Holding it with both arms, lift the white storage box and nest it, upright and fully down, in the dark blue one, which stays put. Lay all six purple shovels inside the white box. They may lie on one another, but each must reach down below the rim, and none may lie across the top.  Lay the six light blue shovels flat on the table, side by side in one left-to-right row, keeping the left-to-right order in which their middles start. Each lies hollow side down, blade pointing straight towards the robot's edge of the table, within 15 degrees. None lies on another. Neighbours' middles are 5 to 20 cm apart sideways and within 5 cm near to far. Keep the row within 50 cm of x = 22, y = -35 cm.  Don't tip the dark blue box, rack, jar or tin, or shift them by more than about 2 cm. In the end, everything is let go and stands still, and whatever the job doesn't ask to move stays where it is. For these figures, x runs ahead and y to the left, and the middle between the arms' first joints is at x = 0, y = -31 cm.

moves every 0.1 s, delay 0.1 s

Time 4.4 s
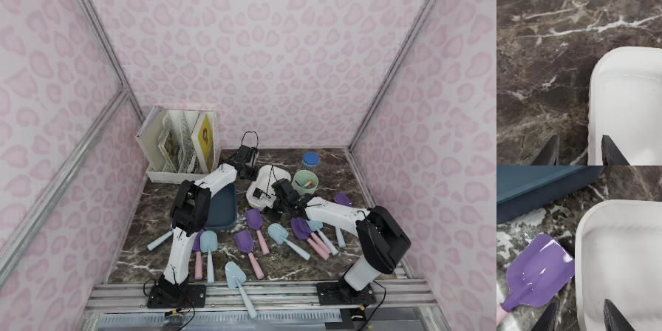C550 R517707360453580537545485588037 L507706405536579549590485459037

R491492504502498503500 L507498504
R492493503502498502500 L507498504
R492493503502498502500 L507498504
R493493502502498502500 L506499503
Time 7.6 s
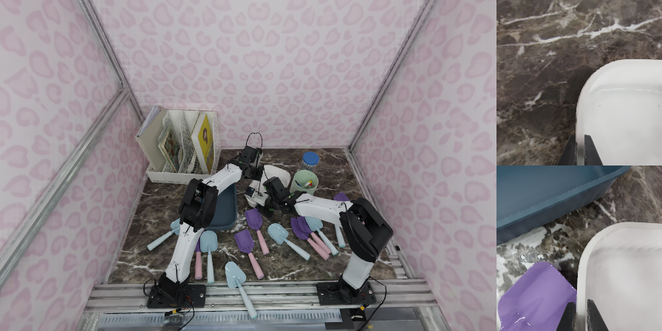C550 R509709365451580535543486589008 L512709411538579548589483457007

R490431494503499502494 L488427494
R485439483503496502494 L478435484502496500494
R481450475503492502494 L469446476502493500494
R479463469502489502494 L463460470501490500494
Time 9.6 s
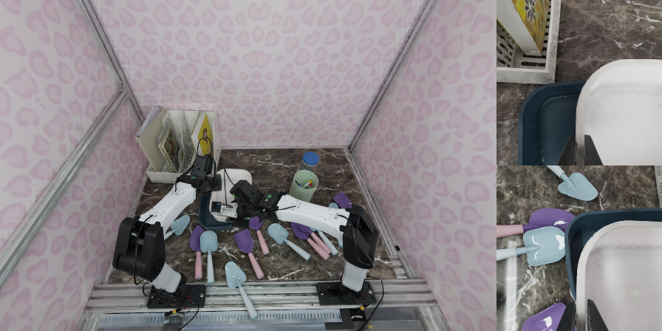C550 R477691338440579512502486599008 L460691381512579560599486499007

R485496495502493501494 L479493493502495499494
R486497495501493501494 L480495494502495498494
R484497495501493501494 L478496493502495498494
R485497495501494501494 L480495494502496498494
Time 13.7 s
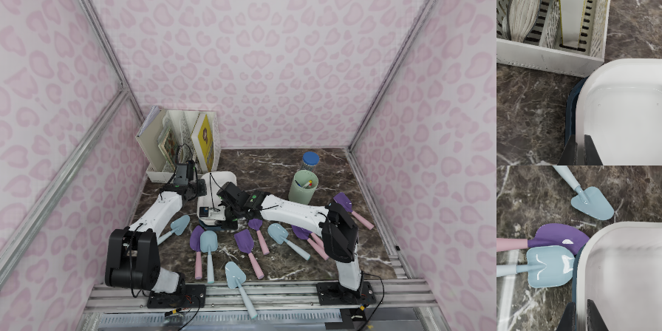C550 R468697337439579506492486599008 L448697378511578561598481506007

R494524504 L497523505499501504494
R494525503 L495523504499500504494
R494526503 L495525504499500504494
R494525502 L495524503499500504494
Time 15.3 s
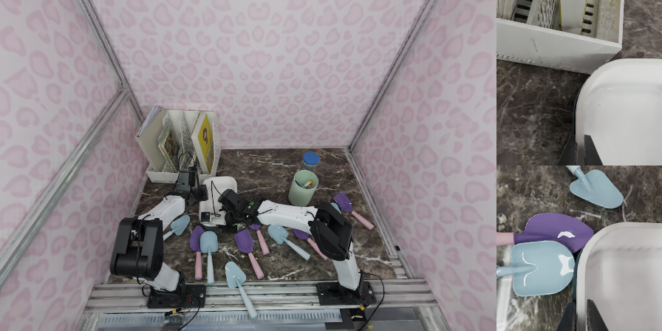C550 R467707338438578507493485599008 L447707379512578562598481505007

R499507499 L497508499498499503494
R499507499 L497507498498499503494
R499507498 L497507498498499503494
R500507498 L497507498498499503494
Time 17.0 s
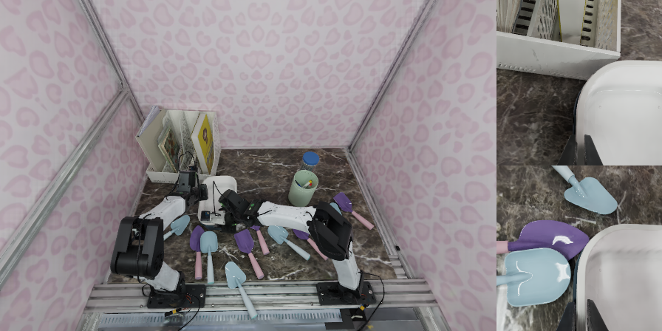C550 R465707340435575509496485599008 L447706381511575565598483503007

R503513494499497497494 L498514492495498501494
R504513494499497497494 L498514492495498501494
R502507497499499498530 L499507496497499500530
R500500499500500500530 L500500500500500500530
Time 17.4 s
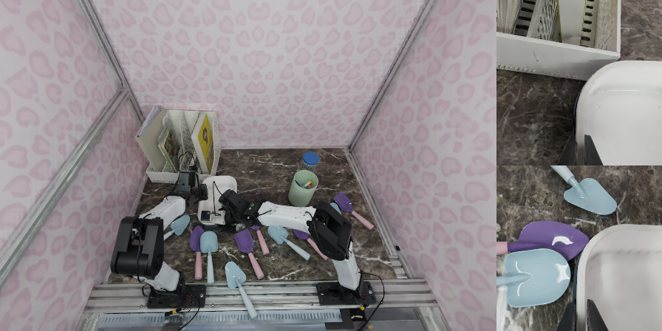C550 R464707339433574508495485599015 L447706382511575566598482504015

R503497500500501498521 L499496499499501501521
R511496508500505495500 L496494496498501503500
R515484511499507494500 L492481493497500504500
R516470509499507494500 L488468493496500504500
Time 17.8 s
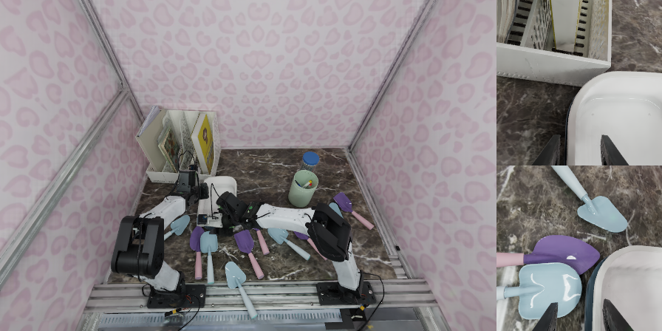C550 R461706335430572504490485598036 L448705383514573567598479502036

R516463508500507494500 L487462492497499504500
R517461507500508494500 L486466489496499505500
R534471509498511492500 L497483479490499504500
R550481512495515490500 L509496471485499503500
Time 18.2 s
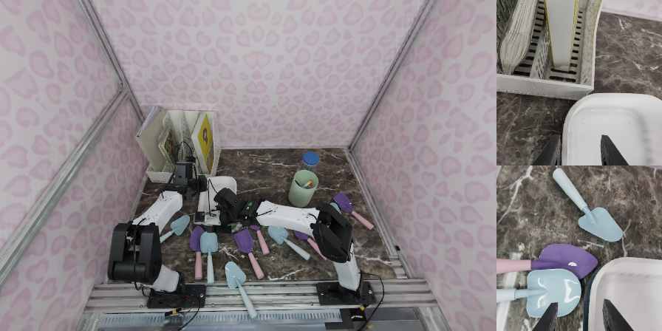C550 R460697334430571503489485598036 L448692385515570570597478501036

R563491515493518488500 L517500467483499502500
R570500516491520487500 L523501465482499502500
R572506519490522486500 L521501466482497503500
R570509517490521486500 L518502468483496503500
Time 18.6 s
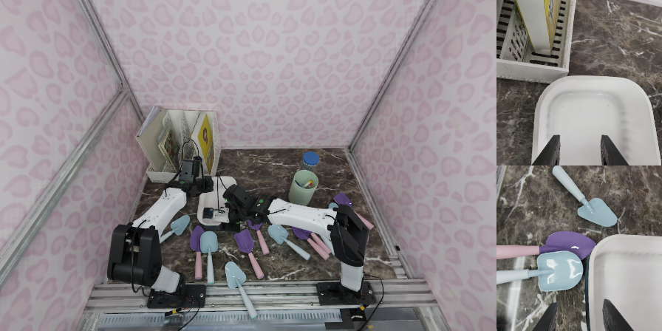C550 R473694335433574505497491600036 L459691380521577560596473501036

R569510514491521486500 L516504468483496504500
R569510512491521487500 L515507467482496505500
R569510511492521487500 L515508468482496506500
R569509512492522487496 L515510468482496506500
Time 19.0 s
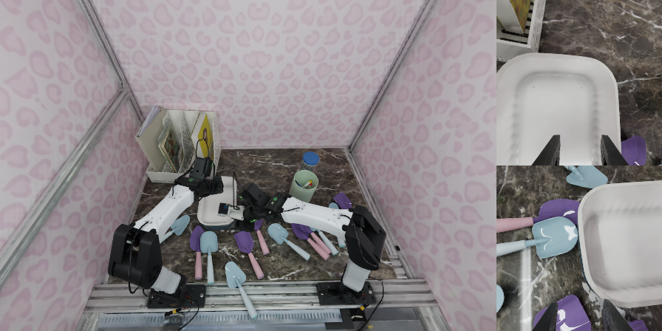C550 R488696337439579507509499600036 L471689374525581552595469503036

R569510511492522487500 L514511468483496507500
R569511510492522487500 L512510468484496508500
R571513508492522487500 L512508469484496508505
R571513507493522487500 L512508469484496509505
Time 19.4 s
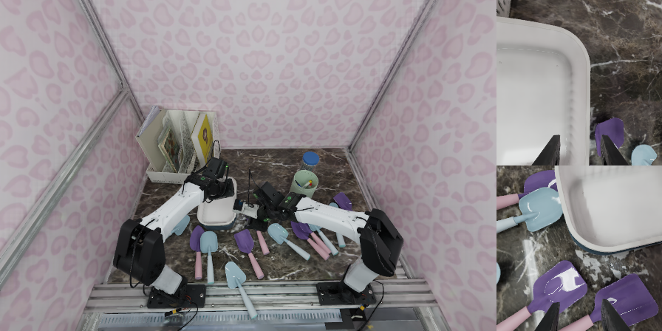C550 R501698338443582509522504597033 L482689368528586543594467506038

R570513505493522487500 L510508470485496509500
R570512504493523487500 L510510468485496510500
R571513503493523487500 L508512468485495511500
R572514502494524486500 L508512469485495511500
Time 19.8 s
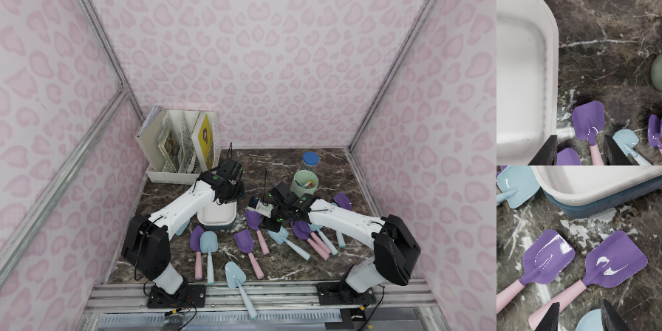C550 R515700339447584512535509593033 L493690362529590534594466509040

R572515501494524486500 L506514469486494512500
R572515499494525486500 L504516469486494514500
R572516498494525486500 L503518469486494514500
R572516496494525486500 L501521469486494516500
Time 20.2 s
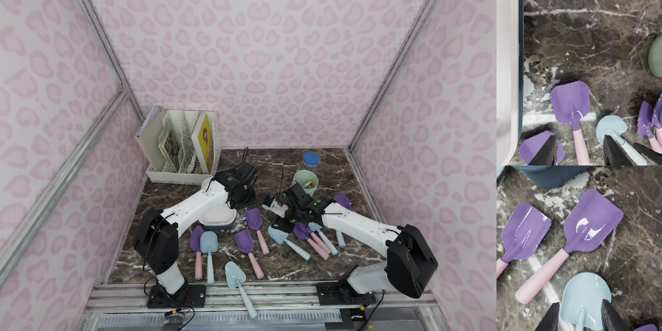C550 R530703340453586517550510586033 L504693355527593525594469515040

R572516494494525486500 L498524469487494517500
R571516492494525486500 L496524470487494517500
R571517490495525486500 L494526470488494518500
R570518488495524486500 L492526472488494518500
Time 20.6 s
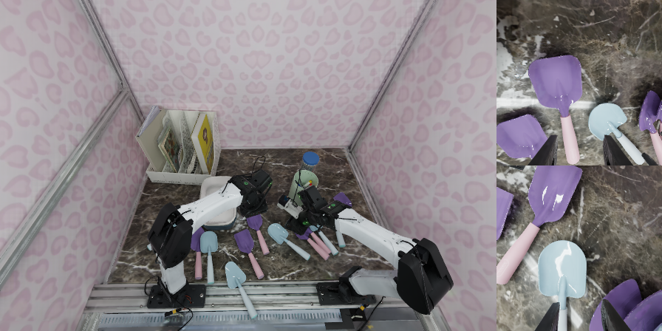C550 R544706340459588524565510576033 L511700348522596515594475522040

R566517487494523486500 L489525473489495518500
R554514487494519487500 L484518479492496517500
R548513486494518487500 L482515481493497516500
R546514485494517487500 L481512483494497515500
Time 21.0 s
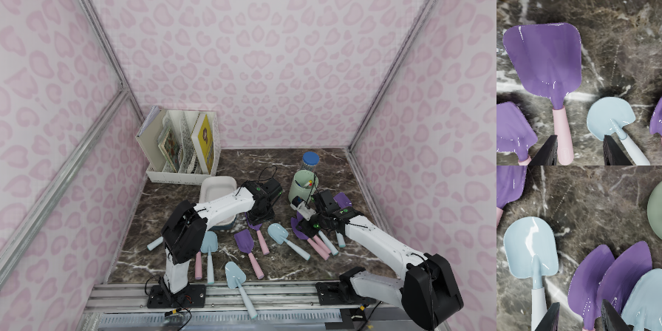C550 R554708340465589528574508567033 L516706343517598508594482527040

R547514485494517487500 L481512483495498515500
R545513485494516488500 L480512484495499515500
R541511485494514488500 L480511485495499515500
R538510485494513489500 L479510487495499515500
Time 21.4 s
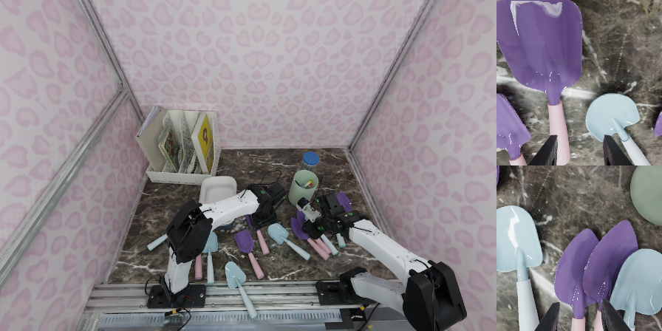C550 R561710339469590531579506561033 L518709340515599505594484530040

R536510485494513489500 L478508488496500515500
R535511484494513489500 L478507487496500514500
R535511484493512489500 L477506487496500514500
R534511484493512489500 L477506488496501514500
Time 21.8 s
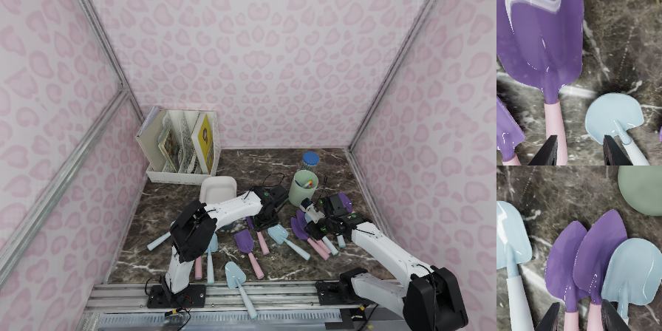C550 R563710339472590532582505558033 L519711339513599504594486532040

R532510485493511489500 L476506489496501514500
R528509485493510490500 L475504490496501514500
R527508485494509490500 L475502491497502513500
R526508486494509490500 L475501491497502513500
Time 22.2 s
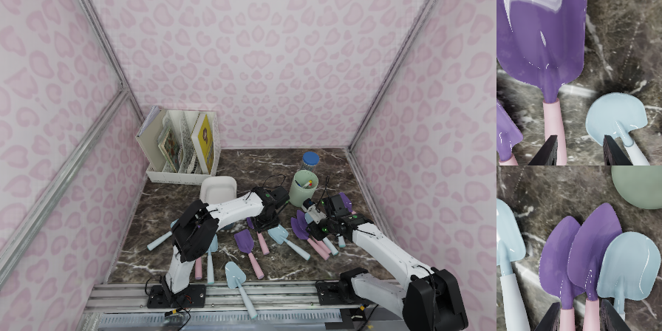C550 R565711339473591533583505556033 L519712338512599503594487533040

R526508486494509490500 L475501491497502513500
R523508486494508491500 L475501491497502513500
R518507487494506493500 L476502492497502512500
R512506490495504495500 L478502492497502511500
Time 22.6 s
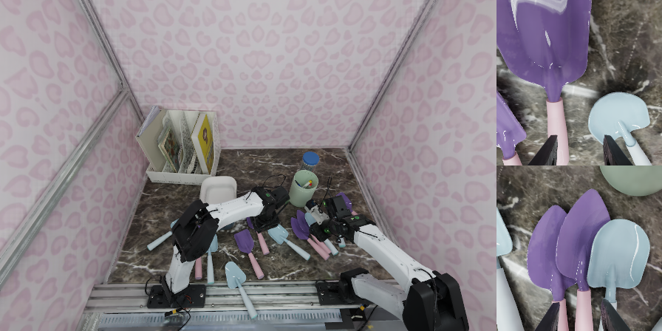C550 R570712337480593532586501551033 L518712338509600503594490533040

R507503493496502497500 L481502492497502509500
R503502496 L486501493497501507500
L490500495498501505500
L495500497
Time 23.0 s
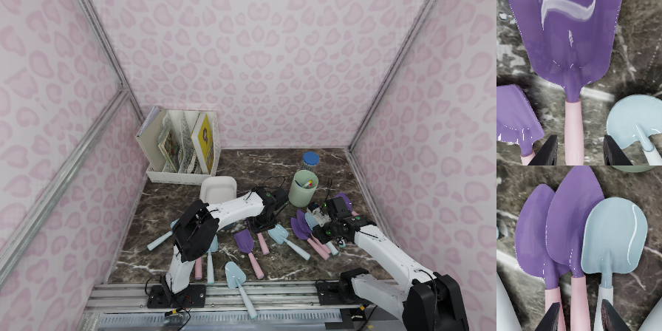C550 R572713335484594529587500549033 L514713336502600501595498532040

R498499502 L498500498
R498499502
R498499502
R498499502
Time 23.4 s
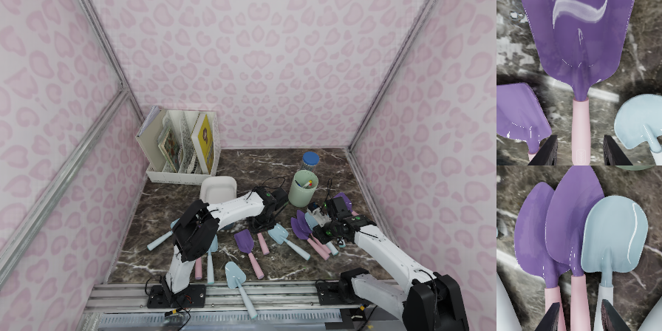C550 R572713334484594529587500549033 L513713336500600500595499531040

R498499502
R498499502
R498498502
R498498502
R498498502
R499498502
R499498502
R499498502
R499498502
R499498502 L500514499
R499499502 L498528497
L497537496
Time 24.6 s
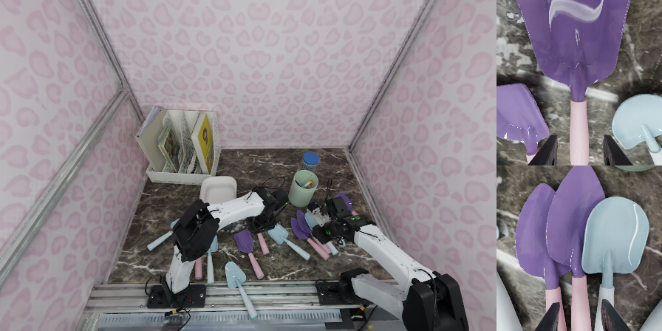C550 R571713335483594529587500550033 L513715336502600501595498531040

L497539496
L501529500
L503521501
L502513501501500499492
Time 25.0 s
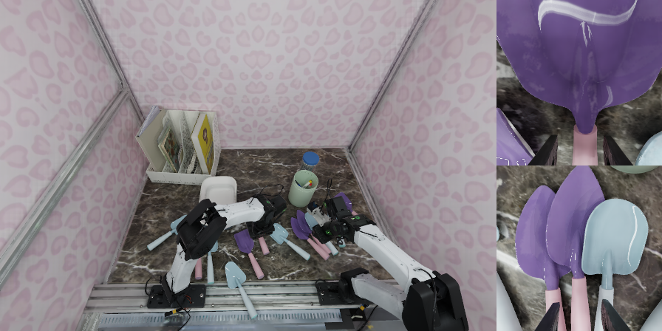C550 R571713335483594529587500550033 L513724335500600500595499531040

L500510500500500500492
L498507499499500501463
L498506499499500501467
L497505498499500501482
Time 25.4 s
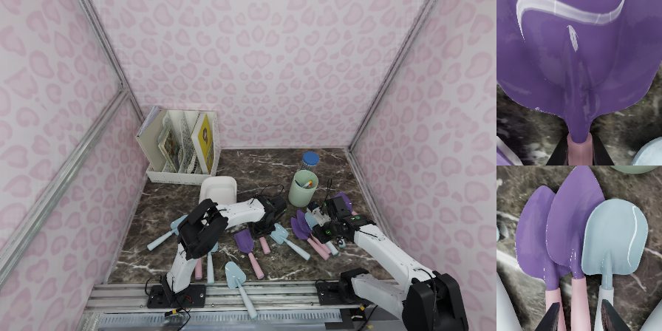C550 R571713335483594529587500550033 L514725336502600501595498531020

L497504498499500501482
L497491498499500501482
L497478498
L491461503499506501490
L485448509500512499490
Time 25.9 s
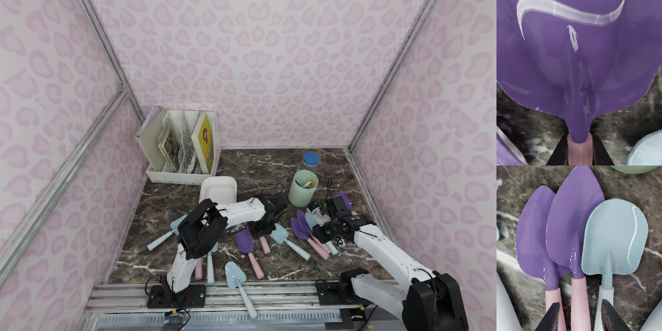C550 R571713335483594529587500550033 L514722336501600501595498530020

L474441515501514501490
L465435521501513503490
L455439525500509505490
L447446524498506508490
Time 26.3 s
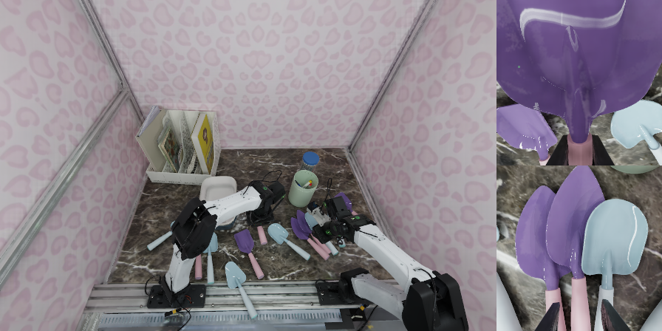C550 R571713335483594529587500550033 L510705344502600503598497519020

L442461518496504509490
L443470514495502508490
L447478510495502507490
L450483510496503505490
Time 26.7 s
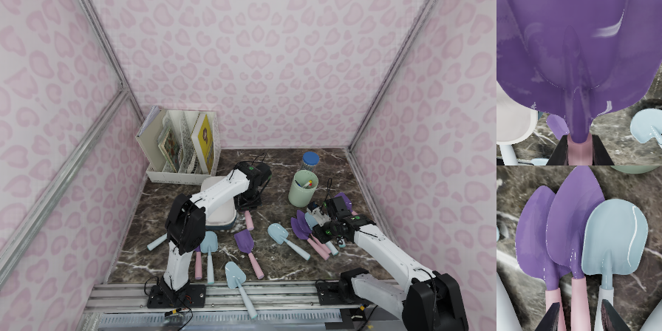C550 R571713335483594529587500550033 L495697352495600498598505518020

L451486512497504504490
L453488513497504503490
L452490514499506503490
L453492514500509502490
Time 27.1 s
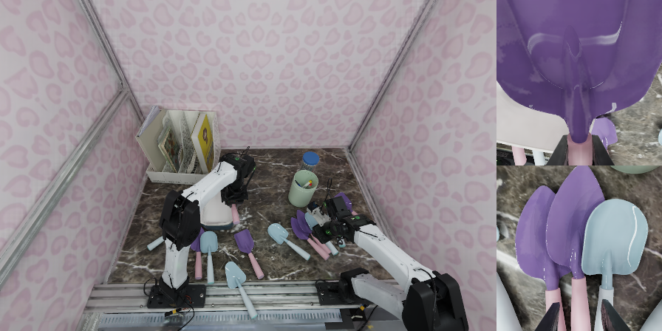C550 R571713335483594529587500550033 L481697357492599494598509517020

L454494514501511502490
L454497512502511501490
L454500513503512500490
L456500514505512498490
